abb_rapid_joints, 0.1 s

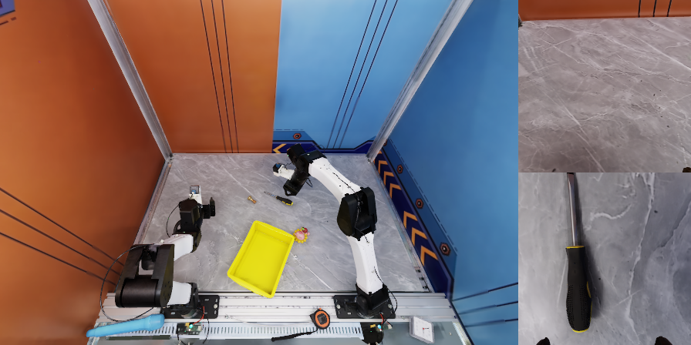R joints 25 132 121 -67 -6 -33, 449 -82 94, 16 18 -97, 84 -54 4, 63. L joints 0 82 23 35 -6 1, 380 320 101, 91 11 -40, 8 -99 -7, 95. Camera -120 64 882, 64 0 -76, 0 -100 0
T_ROB_R: MoveAbsJ [24.6,131.6,120.9,-66.7,-6.4,-32.8], vmax, fine, tool0;
T_ROB_R: g_MoveTo 62.8;
T_ROB_L: MoveAbsJ [0.2,81.7,23.3,34.5,-5.8,1.2], vmax, fine, tool0;
T_ROB_L: g_MoveTo 94.6;

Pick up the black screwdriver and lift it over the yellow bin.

T_ROB_R: MoveAbsJ [24.9,132.1,121.8,-71.3,-7.6,-34.5], vmax, fine, tool0;
T_ROB_R: g_MoveTo 62.4;
